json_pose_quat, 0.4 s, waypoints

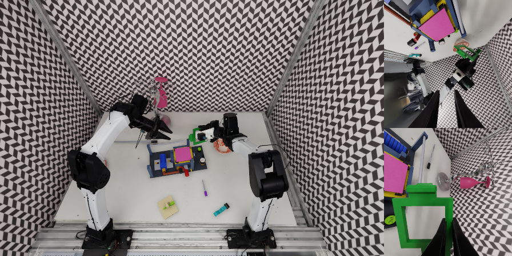R 473 -104 167, 52 77 -36, 54 3 84, 12. L 373 49 243, -8 -82 -57, 94 -26 24, 26. Camera -107 -60 880, 63 0 -77, 0 -100 -1
{"right": {"position": [0.473, -0.104, 0.167], "rotation": [0.043, 0.408, 0.718, 0.563], "gripper": 0.012}, "left": {"position": [0.373, 0.049, 0.243], "rotation": [0.359, 0.735, 0.493, -0.296], "gripper": 0.026}}

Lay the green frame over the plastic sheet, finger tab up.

{"right": {"position": [0.415, -0.048, 0.202], "rotation": [0.066, 0.195, 0.736, 0.644], "gripper": 0.000}, "left": {"position": [0.364, 0.046, 0.256], "rotation": [0.371, 0.732, 0.483, -0.305], "gripper": 0.025}}
